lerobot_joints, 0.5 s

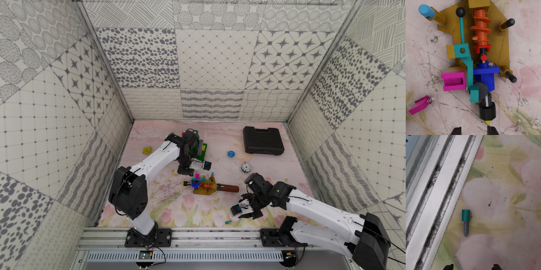R joints 47 59 36 -48 -28 -60, 83 -102 97, -16 53 -84, 94 34 4, 26. L joints -29 95 79 -69 13 73, 261 119 137, -5 -25 -97, -98 20 0, 22. Camera -116 76 888, 64 -1 -77, 0 -100 2
{"right_j1.pos": 47.0, "right_j2.pos": 59.4, "right_j3.pos": 35.8, "right_j4.pos": -47.8, "right_j5.pos": -27.8, "right_j6.pos": -59.7, "right_grip.pos": 29, "left_j1.pos": -29.0, "left_j2.pos": 95.4, "left_j3.pos": 79.2, "left_j4.pos": -68.5, "left_j5.pos": 13.1, "left_j6.pos": 72.5, "left_grip.pos": 25}

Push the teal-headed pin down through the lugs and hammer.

{"right_j1.pos": 46.9, "right_j2.pos": 61.7, "right_j3.pos": 31.1, "right_j4.pos": -43.9, "right_j5.pos": -25.8, "right_j6.pos": -58.3, "right_grip.pos": 29, "left_j1.pos": -28.8, "left_j2.pos": 95.4, "left_j3.pos": 79.3, "left_j4.pos": -68.8, "left_j5.pos": 13.0, "left_j6.pos": 72.8, "left_grip.pos": 25}
